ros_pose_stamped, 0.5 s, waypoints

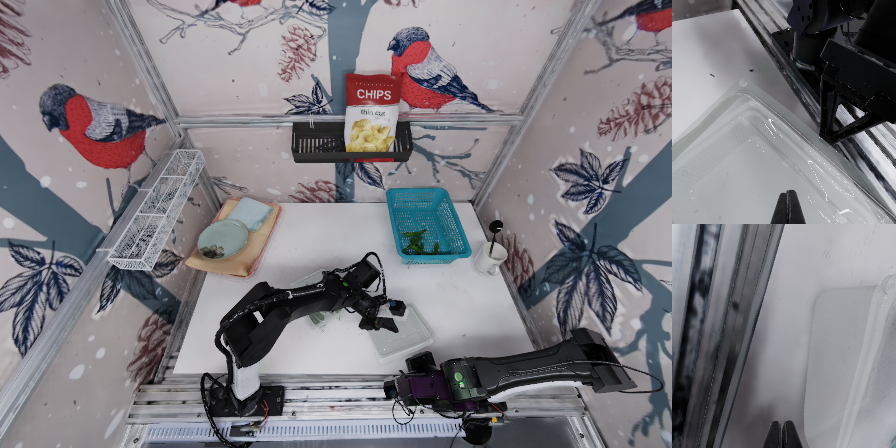R 71 -157 45, 45 17 -88, 83 27 48, 0. L 156 -108 111, -42 -75 -52, -88 47 4, 0. Camera -107 60 898, 64 -1 -77, -2 -100 0
right_pose: {position: {x: 0.0710, y: -0.1572, z: 0.0451}, orientation: {x: 0.565, y: 0.786, z: 0.207, w: 0.139}}
right_gripper: {position: 0.0000}
left_pose: {position: {x: 0.1556, y: -0.1082, z: 0.1106}, orientation: {x: 0.457, y: -0.742, z: 0.239, w: 0.428}}
left_gripper: {position: 0.0000}

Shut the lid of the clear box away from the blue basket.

right_pose: {position: {x: 0.0710, y: -0.1620, z: 0.0478}, orientation: {x: 0.575, y: 0.776, z: 0.211, w: 0.152}}
left_pose: {position: {x: 0.1513, y: -0.1151, z: 0.0790}, orientation: {x: 0.452, y: -0.742, z: 0.257, w: 0.423}}
